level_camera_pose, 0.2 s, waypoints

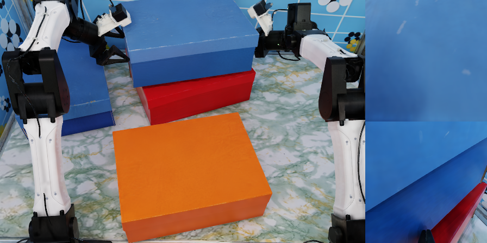R 175 630 862, -86 31 41, 46 14 88, 0. L -169 591 781, 73 63 28, 22 18 -96, 90. Camera 791, 0 76 65, 100 0 0
R544658466414531541546514588000 L458648445573563528522518404090

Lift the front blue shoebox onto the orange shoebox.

R536645447409524534537511592000 L466639433581554523513522403090
